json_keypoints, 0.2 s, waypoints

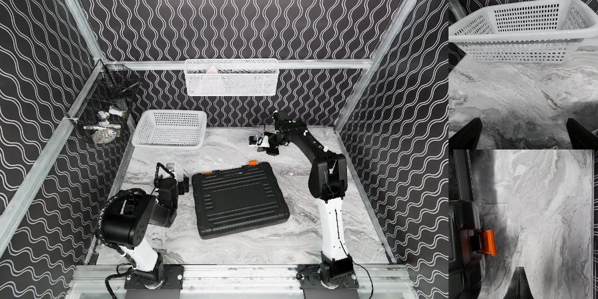R 509 -108 101, 21 50 -84, 96 5 27, 0. L 379 286 78, 92 14 -38, 11 -99 -11, 93. Camera -127 54 904, 62 0 -78, 0 -100 -1
{"right": {"points": [483.9, -168.6, 201.5, 499.4, -108.5, 98.3, 518.6, -107.5, 103.7]}, "left": {"points": [269.2, 269.0, 123.0, 385.1, 230.0, 71.6, 373.2, 341.5, 84.0]}}

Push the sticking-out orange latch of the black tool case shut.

{"right": {"points": [488.8, -157.3, 191.6, 493.5, -101.0, 85.3, 512.9, -98.2, 89.5]}}
